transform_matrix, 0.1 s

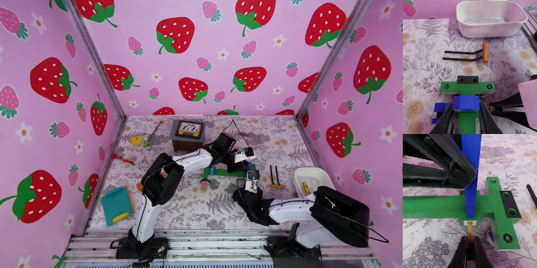R 255 -153 47, 87 -9 -49, -10 -100 1, 9. L 311 -147 112, -6 -82 -56, -100 8 0, 28. Camera -122 61 885, 64 0 -77, -1 -100 -1
right matrix: 0.490 -0.097 0.866 0.255 -0.042 -0.995 -0.087 -0.153 0.871 0.006 -0.492 0.047; gripper: 0.009
left matrix: -0.044 -0.997 -0.062 0.311 -0.560 0.077 -0.825 -0.147 0.827 -0.002 -0.562 0.112; gripper: 0.028

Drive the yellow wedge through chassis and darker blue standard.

right matrix: 0.488 -0.099 0.867 0.265 -0.044 -0.995 -0.089 -0.153 0.872 0.005 -0.490 0.047; gripper: 0.000
left matrix: -0.045 -0.997 -0.069 0.310 -0.558 0.082 -0.826 -0.147 0.829 0.002 -0.559 0.112; gripper: 0.000
